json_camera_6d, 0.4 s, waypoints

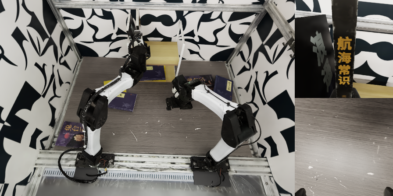R 162 58 905, -16 44 88, 98 -4 20, 89. L -39 -305 834, -3 -87 49, 100 -7 -6, 13. Camera 904, 2 -50 -86
{"right": {"position": [0.162, 0.058, 0.905], "rotation": [-0.121, -0.896, 0.427, 0.979, -0.038, 0.199], "gripper": 0.089}, "left": {"position": [-0.039, -0.305, 0.834], "rotation": [-0.083, -0.484, -0.871, 0.996, -0.069, -0.057], "gripper": 0.013}}

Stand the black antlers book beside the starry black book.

{"right": {"position": [0.162, 0.058, 0.905], "rotation": [-0.116, -0.895, 0.430, 0.981, -0.035, 0.191], "gripper": 0.090}, "left": {"position": [-0.031, -0.302, 0.845], "rotation": [-0.073, -0.500, -0.863, 0.997, -0.056, -0.051], "gripper": 0.032}}
